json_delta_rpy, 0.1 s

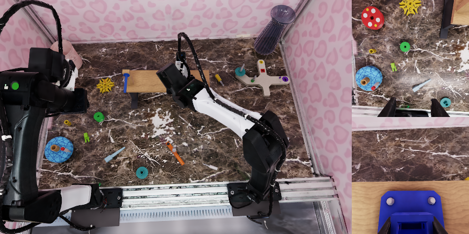R 434 -39 146, 71 -4 -70, -5 -100 1, 44. L 279 286 277, 28 1 -96, 0 -100 -1, 41. Camera 5 -2 879, 34 -1 -94, -4 -100 0

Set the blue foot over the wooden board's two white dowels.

{"right": {"position": {"x": 0.8, "y": -0.1, "z": 3.2}, "rotation": {"roll": 0.2, "pitch": -0.5, "yaw": -0.3}, "grip": 0.61}, "left": {"grip": 0.43}}
